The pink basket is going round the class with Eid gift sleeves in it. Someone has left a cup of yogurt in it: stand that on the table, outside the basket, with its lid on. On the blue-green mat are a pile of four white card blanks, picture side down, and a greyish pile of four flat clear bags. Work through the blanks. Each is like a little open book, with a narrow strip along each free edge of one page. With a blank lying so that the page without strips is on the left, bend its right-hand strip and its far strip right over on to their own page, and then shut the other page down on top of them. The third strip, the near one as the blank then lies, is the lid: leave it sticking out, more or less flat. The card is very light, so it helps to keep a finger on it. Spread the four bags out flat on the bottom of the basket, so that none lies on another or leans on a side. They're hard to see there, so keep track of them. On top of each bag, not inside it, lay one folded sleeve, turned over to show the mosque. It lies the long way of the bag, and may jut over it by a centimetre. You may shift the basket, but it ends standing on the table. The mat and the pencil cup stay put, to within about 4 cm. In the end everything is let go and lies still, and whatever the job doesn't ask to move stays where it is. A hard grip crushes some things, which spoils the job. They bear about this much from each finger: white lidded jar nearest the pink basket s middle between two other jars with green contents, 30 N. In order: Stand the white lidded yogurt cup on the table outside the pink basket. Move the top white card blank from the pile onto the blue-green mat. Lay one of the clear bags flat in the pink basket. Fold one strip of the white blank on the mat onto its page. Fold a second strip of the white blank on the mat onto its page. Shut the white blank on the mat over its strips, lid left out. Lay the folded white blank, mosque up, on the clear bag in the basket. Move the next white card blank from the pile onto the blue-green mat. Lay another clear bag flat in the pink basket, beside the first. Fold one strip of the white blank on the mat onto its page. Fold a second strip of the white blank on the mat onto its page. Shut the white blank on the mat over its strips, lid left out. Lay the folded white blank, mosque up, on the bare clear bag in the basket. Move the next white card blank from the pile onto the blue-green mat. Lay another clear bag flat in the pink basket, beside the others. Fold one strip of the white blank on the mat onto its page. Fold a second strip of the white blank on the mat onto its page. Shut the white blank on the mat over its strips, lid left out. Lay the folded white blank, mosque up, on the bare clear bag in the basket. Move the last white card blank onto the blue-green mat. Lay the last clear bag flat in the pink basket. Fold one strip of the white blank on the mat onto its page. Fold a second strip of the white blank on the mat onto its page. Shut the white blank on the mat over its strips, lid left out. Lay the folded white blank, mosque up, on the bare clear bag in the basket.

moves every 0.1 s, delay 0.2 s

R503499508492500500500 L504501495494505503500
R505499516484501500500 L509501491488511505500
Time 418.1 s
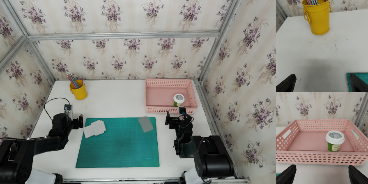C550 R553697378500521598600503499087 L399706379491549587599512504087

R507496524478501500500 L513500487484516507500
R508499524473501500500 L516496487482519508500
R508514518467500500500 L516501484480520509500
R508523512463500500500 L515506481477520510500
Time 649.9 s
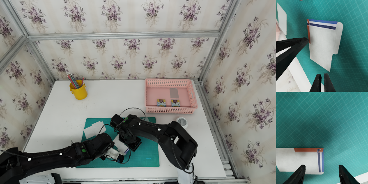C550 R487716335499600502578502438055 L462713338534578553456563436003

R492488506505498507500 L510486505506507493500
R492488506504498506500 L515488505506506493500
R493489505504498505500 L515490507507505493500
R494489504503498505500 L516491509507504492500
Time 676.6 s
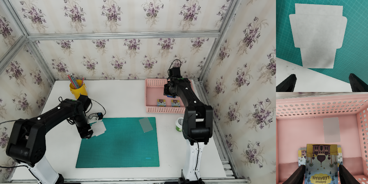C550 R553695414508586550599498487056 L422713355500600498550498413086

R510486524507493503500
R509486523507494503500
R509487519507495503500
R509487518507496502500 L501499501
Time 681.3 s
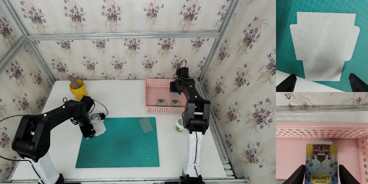C550 R563707434502581558600501496056 L424718359500600500549500413087

R501536499496500501500 L499509496
R500536500496500501500 L499509497
R500536501496500501500 L499509497
R500534501496500500500 L499509497
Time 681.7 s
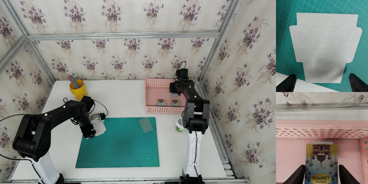C550 R563710434502581558600501496056 L424719359500600500549500413087

R500532500496500500500 L499508496
R499528499496500500500 L499507496
R500526499496500500500 L499506496
R500526499496501500500 L499506495
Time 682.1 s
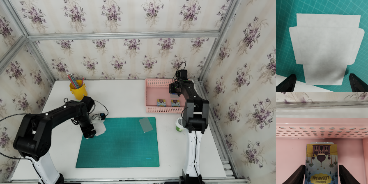C550 R563712435502582558600501496056 L424720360500600500549500413087

R500526499496501500500 L499505496
R500523499496500501500 L499503498
R500514499
R500503500
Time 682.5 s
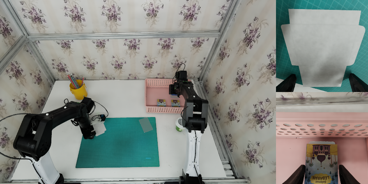C550 R563717434502583556600501496056 L424722358500600499548499412087

R499497501
R500497501
R500497501
R500497501
R500497501
R500498500
hold
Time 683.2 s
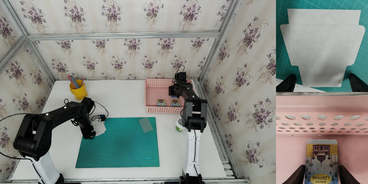C550 R563719434502584555600501496056 L424722358500600499548499412087

hold
hold
R500500499500500500514 L500500500501500500495
R500499499500500500508 L500500500501500500495
L500500500500500500494
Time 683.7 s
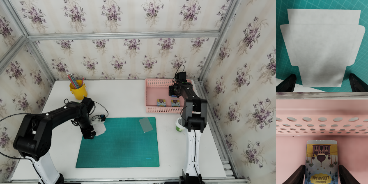C550 R563719434501584555600501496058 L424722359500600499548499412086

L501500499500500500494
L501500498499500500494
L501500498499500500494
L500500498499500500494
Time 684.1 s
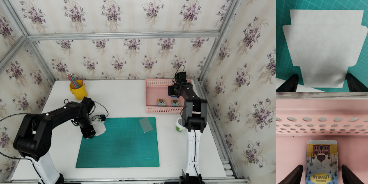C550 R563719434501584555600501496064 L424722359499600500547500412078

L500500498499500500494
L500500498499500500494
L500499498499500500494
L500500498499500500494
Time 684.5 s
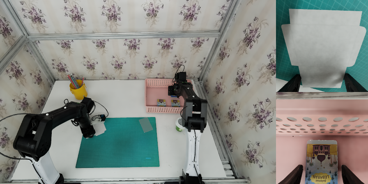C550 R563719434501584555600501496064 L424722359500600500547500412070

L500500498499500500495
L500499498499500500495
R500498500501500500515 L500500498499500500507
R500498501501500500515 L500500498
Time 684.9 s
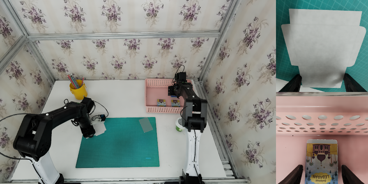C550 R563719434501584554600501496064 L424722359500600500547500412068

R500497502501500500509 L500500498
R500494503 L500500498
R500494503 L500500498
R500494503 L500500498
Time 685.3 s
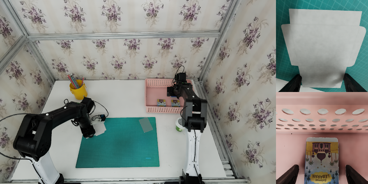C550 R563720433501584554600501496078 L424722359500600500547500412068

R500479503 L500500498
R500464503503500500500
R500459503503500500500 L500500498
R500450502503500500500
R500447501503500500500
R499456498
R498458494
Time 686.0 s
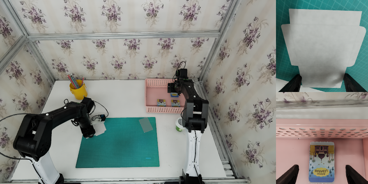C550 R563710435501583556600501496078 L424722359500600500547500412068

R497458491499500500500
R497466492
R489474480499498500500
R482482469498496500500
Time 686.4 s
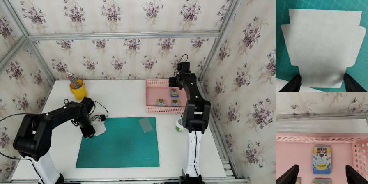C550 R563697436502581559600501496078 L424722359500600500547500412068

R478489466498495500500
R472490470500493500500
R469493472502492499500
R468499468501491499500
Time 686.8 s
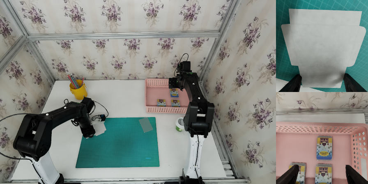C550 R560692426500583556600501498078 L424722359500600500547500412068

R476499478501493499500
R476496480503493499500
R476496478503493499500
R471499468501491499500
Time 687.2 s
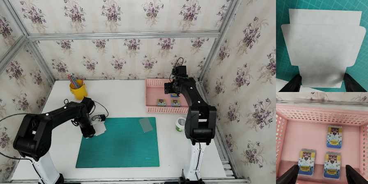C550 R552691416496583556600501505078 L424722359500600500547500412068

R476497477501493500500
R476495478502493500500
R476498475502493500500
R472503466500492499500
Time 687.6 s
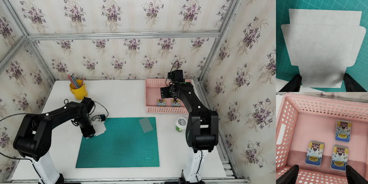C550 R545690408493583556599501511078 L424722359500600500547500412068

R476501475500493499500
R477499477501493499500
R477500475501493499500
R473504465500492499500
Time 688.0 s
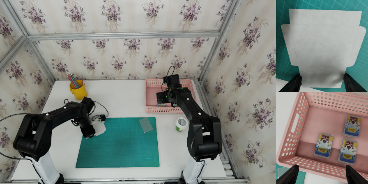C550 R537690399489582556598501518078 L424722359500600500547500412068

R478502474500494499500
R479501475500494499500
R479503474500495499500
R474508465499494499500
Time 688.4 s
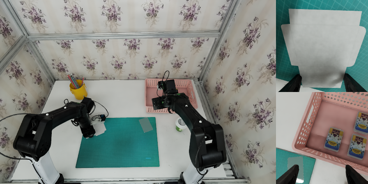C550 R530689390485582555597501526078 L424722359500600500547500412068

R481506474499496499500
R483511478500497499500
R485519478500497499500
R481528471499496499500
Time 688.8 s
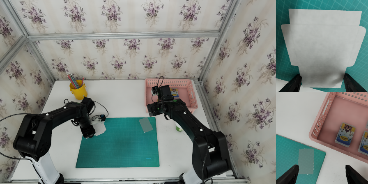C550 R522690380480582554594501533078 L424722359500600500547500412068

R478530471499495499500
R480525478501497500500
R484522484502498500500
R487518488
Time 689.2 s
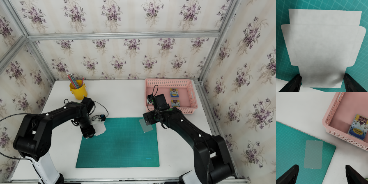C550 R516698371477583550592501539078 L424722359500600500547500412068

R492511494503500500500
R494511500
R497511504
R497514503
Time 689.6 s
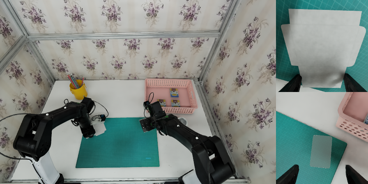C550 R512703366475583550591501542078 L424722359500600500547500412068

R497517502
R497520501
R497522500498501498500
R498522499498501497500
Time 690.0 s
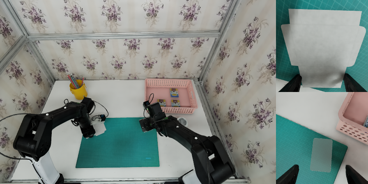C550 R511704367474581553591501542078 L424722359500600500547500412068

R498521499498501497500
R499518499498501498500
R500515499498501498500
R501514498497501498500
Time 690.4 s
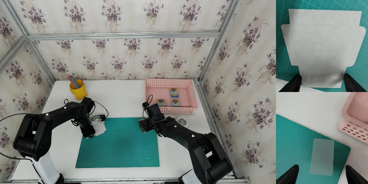C550 R510707368474581553591501542078 L424722359500600500547500412068

R501513498497501498500
R501514497497501497500
R501514497497501497500
R501512497497501498500
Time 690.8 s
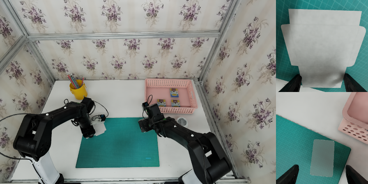C550 R510707368474580553591501542078 L424722359500600500547500412068

R501507498
R501503499
hold
hold
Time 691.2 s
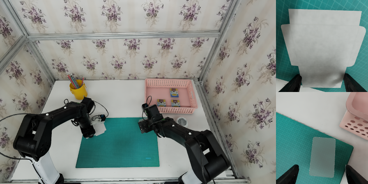C550 R510710367476582552591501541078 L424722359500600500547500412068

R500508502500501499500 L500497499
R499515503500503500500 L500495499
R499514503500503500500 L500495499
R499512504501504500500 L499494502
R497507506502504501500 L499493504
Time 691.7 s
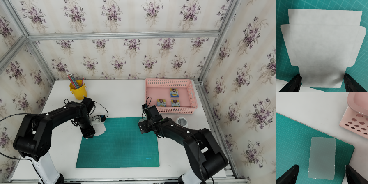C550 R510713368478583551592500540078 L424722358500600498547499412068

R497507507502504501500 L499492506
R498508505501503501500 L499492507504499501500
R499507505 L499490509505499501500
R499506505 L499489512505499501500
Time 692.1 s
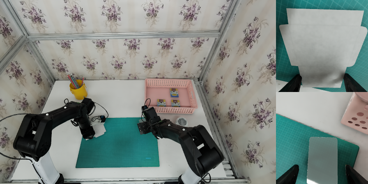C550 R510717368479583552593500537078 L424721356500600495547496412068

R498504504501502500500 L499488512506499500500
R499504503 L499489515507499500500
R499504503 L500489520509499500500
R499503503 L500489520509499500500
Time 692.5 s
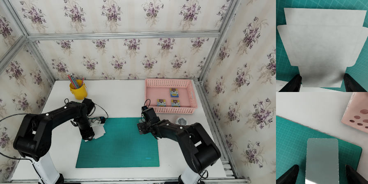C550 R510719369480583552594500535078 L424721354499600491547493412068

R500502503 L501489521510499500500
L501490523511499499500
L501490522511499499500
L500492519509499500500
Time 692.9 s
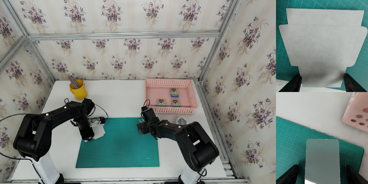C550 R509721370481583553594500534078 L424721353499600490547492412068

L500493515507500500500
L499497509504500501500
L498500504
L498501500
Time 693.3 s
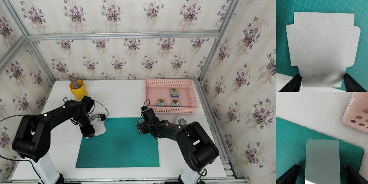C550 R509720370481583553594500534078 L424718358500600498547498412068

hold
hold
hold
hold
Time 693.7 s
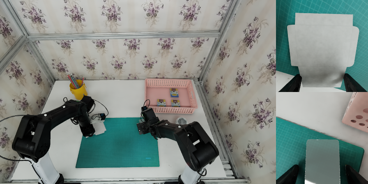C550 R509721370481583553594500534078 L424718359499600499547500412068

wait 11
R500499500500499500495
R499499500500499500495
R499499500500499500494
R499499500500499500494
R499499500500500500494
R499499500500500501494
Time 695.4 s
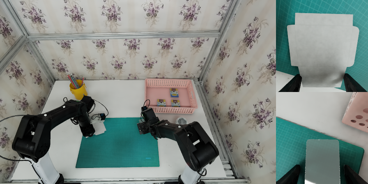C550 R509721370481583553594500534072 L424718359499600499547500412068

R499499500500500501494
R500499500500500501494
R499499500500500501494
R499499500500499500494
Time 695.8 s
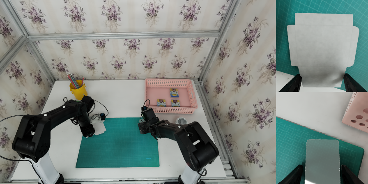C550 R509721370481583553594500535063 L424718359499600499547500412068

R499499500500500500494
R499499500501500500495
R500499500501500500495
R500499500500500500507 L500492499
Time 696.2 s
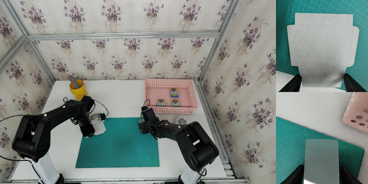C550 R509721370481583553594500535060 L424718359499600499547500412068

L500484499
R500484501 L501479500
R501469502 L503475504
R501455502 L504474505503500499500
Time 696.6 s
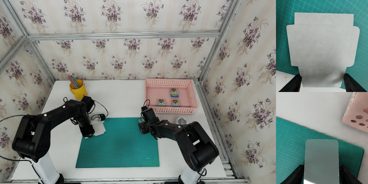C550 R509721370481583553594500535060 L424718357499600497547498412068

R501460501 L503479503503499499500
R503463498 L509484500503504499500
R506467494497500498500 L515486498502509499500
R507462494497501498500 L521487497502513499500
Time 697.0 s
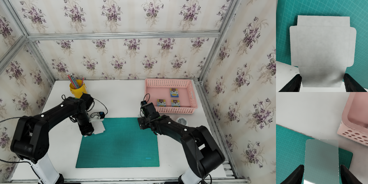C550 R508708372479581556594500535060 L424713358499600497547498412068

R506466496 L517488499503511499500
R510467503499502499500 L521488498503514499500
R514470509497503499500 L526489496503518498500
R514475510497503499500 L525489496503517498500
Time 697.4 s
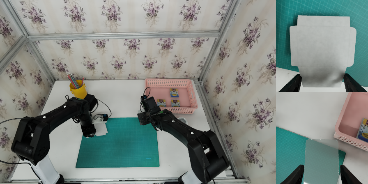C550 R508697373479581555594500534060 L429712355498600496538497407068

R516485518497504499500 L525489497503517498500
R519502523496505498500 L524488498503516498500
R524511530495507497500 L527488497503517498500
R517510522496505498500 L521490499503513498500
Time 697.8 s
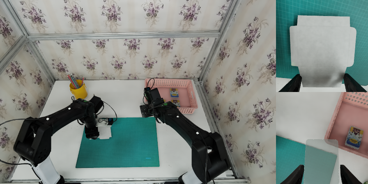C550 R512688379481580558595501530060 L435711352498600496522497403068

R516505524497505498500 L520491498502513498500
R516501528498505499500 L521492498502514498500
R519501537499507499500 L526491496502517498500
R517505527498506499500 L522493497502514498500
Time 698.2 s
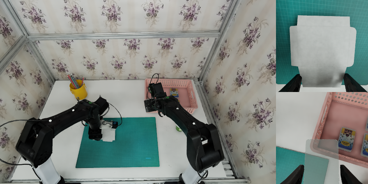C550 R518690388486582556597501523060 L442710350498600497508497400068

R518507525498505499500 L522494497501514498500
R518506527498506499500 L522495497500514499500
R520504535498507499500 L526495496500517499500
R517505527498506499500 L522498496500514499500
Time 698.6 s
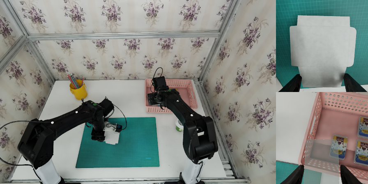C550 R523690398490581557599501516060 L448709348498600499494498400068

R518506525497506499500 L520500494499514500500
R519507526497507499500 L521500494499514500500
R522507535497508499500 L526499494499516500500
R519508525497507499500 L522500495499513499500
